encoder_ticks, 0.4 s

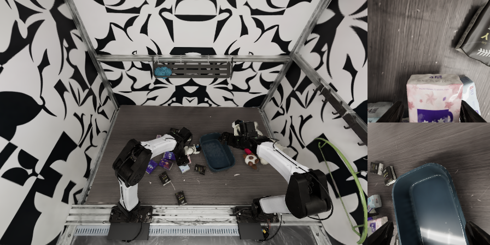R joints 12 80 53 -26 -14 24, 348 -193 142, 52 34 -78, -2 -91 -41, 87. L joints -38 108 71 -42 9 38, 281 53 45, 5 -23 -97, -97 -23 1, 64. Camera -124 64 897, 62 -1 -78, 0 -100 1
2186,2962,2649,1755,1891,2324,87,1614,3273,2855,1568,2151,2482,64

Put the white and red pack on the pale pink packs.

2186,2962,2649,1755,1891,2324,87,1612,3273,2850,1571,2154,2477,47
